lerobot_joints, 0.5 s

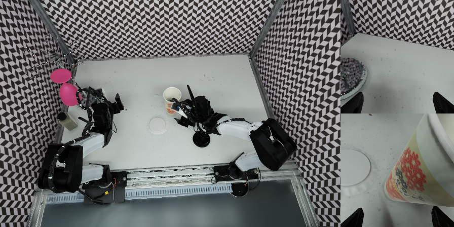R joints 35 82 34 12 -10 -35, 298 -61 91, 55 59 -59, 83 -40 38, 81. L joints -10 74 19 40 -14 -11, 366 285 138, 96 8 -27, 12 -98 13, 88. Camera -146 15 927, 46 -3 -89, -6 -100 0
{"right_j1.pos": 35.2, "right_j2.pos": 82.0, "right_j3.pos": 33.5, "right_j4.pos": 12.3, "right_j5.pos": -9.9, "right_j6.pos": -35.1, "right_grip.pos": 86, "left_j1.pos": -9.6, "left_j2.pos": 73.7, "left_j3.pos": 18.6, "left_j4.pos": 40.1, "left_j5.pos": -14.4, "left_j6.pos": -11.5, "left_grip.pos": 93}

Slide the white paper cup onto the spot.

{"right_j1.pos": 34.2, "right_j2.pos": 81.8, "right_j3.pos": 33.3, "right_j4.pos": 14.0, "right_j5.pos": -20.0, "right_j6.pos": -62.7, "right_grip.pos": 74, "left_j1.pos": -17.1, "left_j2.pos": 72.9, "left_j3.pos": 36.8, "left_j4.pos": -8.5, "left_j5.pos": -11.3, "left_j6.pos": -29.3, "left_grip.pos": 77}
